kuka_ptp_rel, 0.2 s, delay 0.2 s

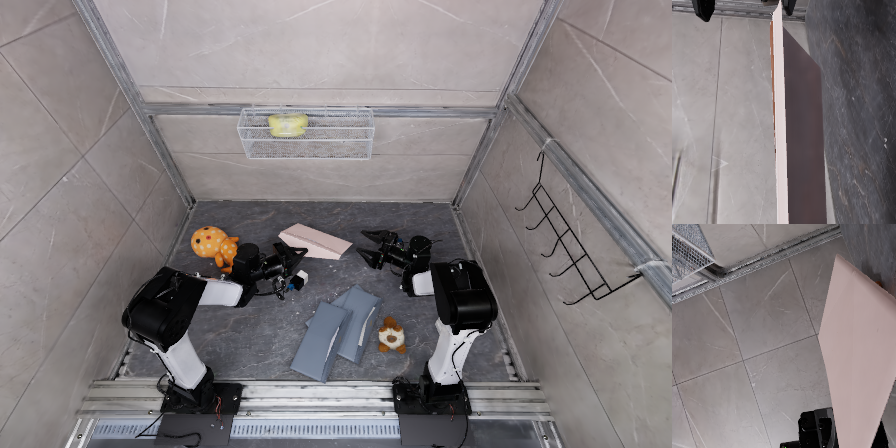R joints 5 107 39 67 -57 112, 405 -133 169, 48 88 -1, -33 17 -93, 63. L joints -21 100 36 55 36 89, 376 53 154, 53 -84 -13, -17 5 -99, 1. Camera -141 -40 894, 65 -1 -76, 0 -100 1

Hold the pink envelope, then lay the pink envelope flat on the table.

R: PTP_REL {A1 0.53, A2 0.27, A3 0.45, A4 -0.24, A5 0.12, A6 0.01}
R: GRIP(63.1)
L: PTP_REL {A1 0.06, A2 -0.05, A3 0.06, A4 -0.18, A5 0.07, A6 -0.02}
L: GRIP(0.0)
